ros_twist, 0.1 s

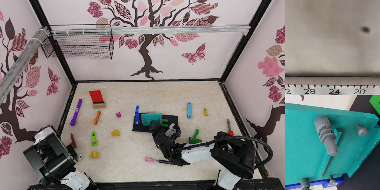R 294 -12 86, 88 28 -38, -29 -31 -90, 89. L 139 433 29, -22 -17 -96, 63 -78 -1, 47. Camera -126 64 894, 64 -1 -77, -3 -100 0

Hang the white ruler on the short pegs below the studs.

right_twist: {linear: {x: 0.000, y: 0.000, z: 0.000}, angular: {x: 0.00, y: 0.00, z: 0.00}}
right_gripper: {position: 0.089}
left_twist: {linear: {x: 0.000, y: 0.000, z: 0.000}, angular: {x: 0.00, y: 0.00, z: 0.00}}
left_gripper: {position: 0.048}
